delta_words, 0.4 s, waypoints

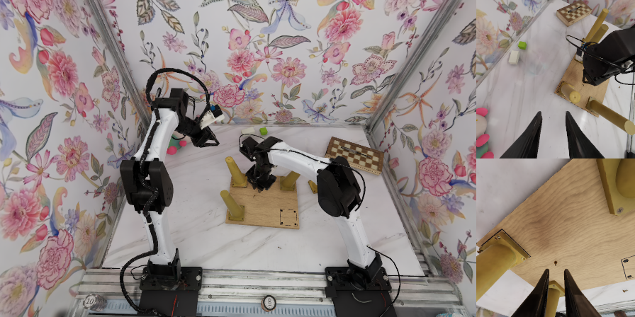R 68 800 465, -8 100 -3, 79 5 -61, 23. L -97 627 571, 64 75 18, 40 -12 -91, 35. Camera 858, -1 79 61, 100 1 0

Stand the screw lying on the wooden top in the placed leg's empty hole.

R left 10 down 10 near 2 tipnear 1 tipleft 1 close 1 L left 6 down 14 away 8 tipnear 2 ccw 1 close 1
